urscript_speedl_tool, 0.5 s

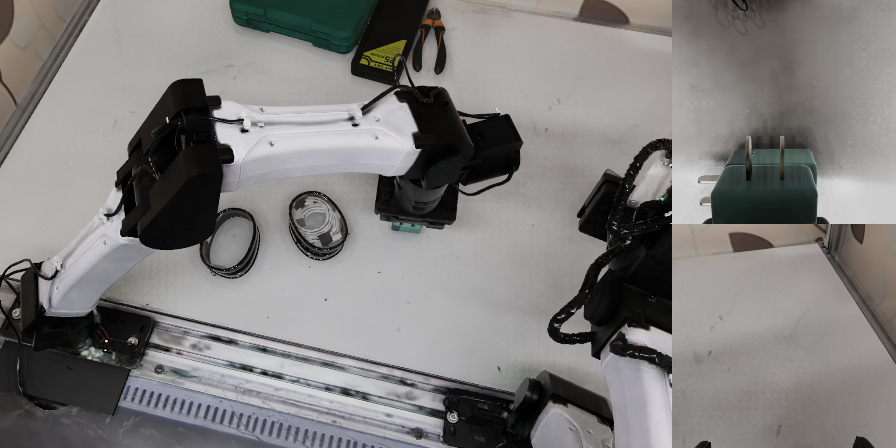R 366 552 310, 39 42 82, 90 0 -43, 59. L 102 650 326, 2 98 20, 99 1 -15, 38. Camera 698, 0 90 43, 100 0 0

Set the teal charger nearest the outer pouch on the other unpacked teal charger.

speedl(in_tool([0.000, 0.000, 0.000, 0.00, 0.00, 0.00]), a=5) # right
rq_move(92) # right
speedl(in_tool([0.003, 0.000, 0.000, 0.00, 0.01, 0.00]), a=5) # left
rq_move(173) # left
